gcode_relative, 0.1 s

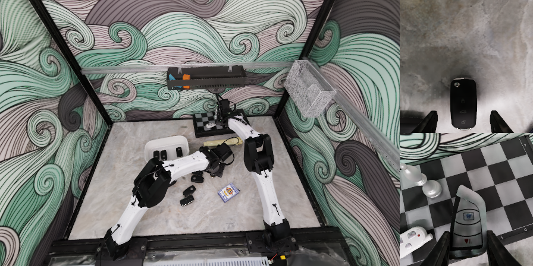R 629 -192 96, 67 -13 -73, -18 -98 0, 38. L 328 -101 41, 32 -13 -94, -41 -91 -1, 57. Camera -108 -21 856, 65 -1 -76, -4 -100 -2

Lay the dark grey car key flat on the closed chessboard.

T1 G91 G1 X1.7 Y-0.2 Z-6.0 A-0.1 B0.2 C0.0 S26.8
T2 G91 G1 X0.0 Y-0.2 Z-2.6 A0.0 B0.0 C0.0 S58.2
